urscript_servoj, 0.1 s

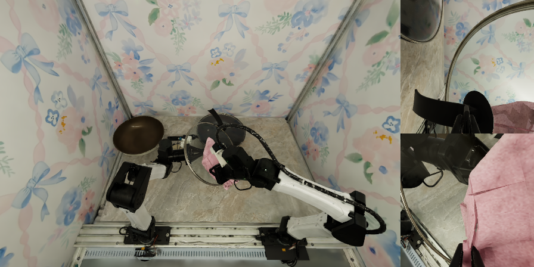R joints 58 78 74 -42 2 26, 204 19 242, 39 58 -72, 59 -76 -29, 8. L joints -14 97 39 53 65 -86, 328 62 189, 18 -98 -3, 2 -2 100, 6. Camera -118 78 882, 63 -1 -77, 1 -100 1
servoj([1.0205, 1.3606, 1.2983, -0.7327, 0.0339, 0.4599]) # right
rq_move(232) # right
servoj([-0.2514, 1.6933, 0.6863, 0.9276, 1.1270, -1.4986]) # left
rq_move(238) # left

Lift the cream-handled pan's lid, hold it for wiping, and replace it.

servoj([1.0625, 1.3831, 1.3249, -0.7551, 0.0505, 0.4898]) # right
rq_move(255) # right
servoj([-0.2614, 1.6905, 0.6890, 0.9237, 1.1268, -1.4982]) # left
rq_move(255) # left
